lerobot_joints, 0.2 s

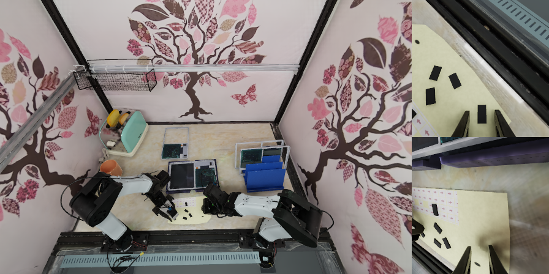R joints 56 78 26 -7 -9 57, 135 -52 20, 15 50 -85, 8 -86 -50, 19. L joints -33 95 38 -42 42 102, 102 105 16, -46 -49 -74, -74 67 2, 28. Camera -127 -62 892, 64 0 -77, -2 -100 -1
{"right_j1.pos": 56.2, "right_j2.pos": 77.6, "right_j3.pos": 25.8, "right_j4.pos": -7.4, "right_j5.pos": -9.1, "right_j6.pos": 57.0, "right_grip.pos": 21, "left_j1.pos": -32.7, "left_j2.pos": 95.3, "left_j3.pos": 38.1, "left_j4.pos": -41.9, "left_j5.pos": 41.6, "left_j6.pos": 102.0, "left_grip.pos": 30}

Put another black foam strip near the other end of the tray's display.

{"right_j1.pos": 56.1, "right_j2.pos": 78.7, "right_j3.pos": 25.4, "right_j4.pos": -5.1, "right_j5.pos": -9.0, "right_j6.pos": 56.9, "right_grip.pos": 20, "left_j1.pos": -32.9, "left_j2.pos": 95.2, "left_j3.pos": 38.1, "left_j4.pos": -41.5, "left_j5.pos": 41.1, "left_j6.pos": 101.6, "left_grip.pos": 5}
